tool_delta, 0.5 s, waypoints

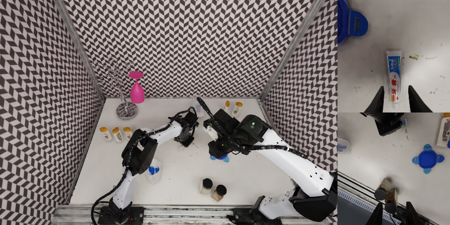R 181 639 312, -16 97 19, 87 5 49, 30. L 80 849 472, 18 97 18, 72 0 -69, 35. Camera 887, -1 78 63, 100 2 0

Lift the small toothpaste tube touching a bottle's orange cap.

R500499500500500500501 L487500533500498499499
